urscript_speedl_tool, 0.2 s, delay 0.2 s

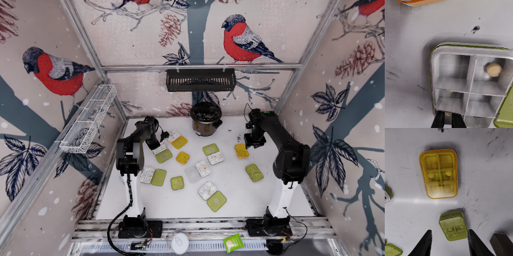R 328 764 501, 1 100 -2, 100 -1 7, 42. L -262 867 568, -7 99 9, 56 12 -82, 7. Camera 887, -1 76 65, 100 1 0

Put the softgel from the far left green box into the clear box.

speedl(in_tool([0.000, 0.000, 0.000, 0.00, 0.00, 0.00]), a=5) # right
rq_move(138) # right
speedl(in_tool([0.101, 0.187, -0.035, -0.10, -0.01, -0.04]), a=5) # left
rq_move(248) # left
